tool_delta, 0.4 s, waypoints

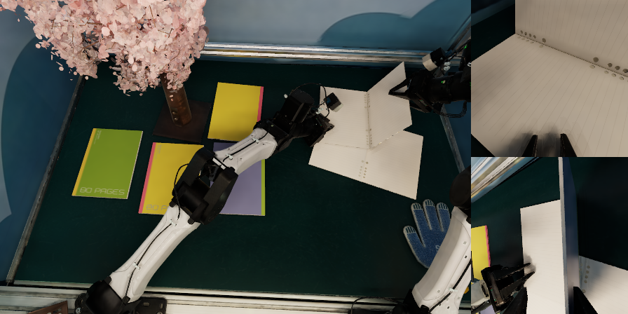R 436 646 519, -44 77 46, 80 57 -18, 41. L 278 765 506, 82 44 36, 40 0 -92, 20. Camera 781, 1 89 46, 100 -1 0

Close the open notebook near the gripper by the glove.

R516479495533503513499 L471507505497491496501
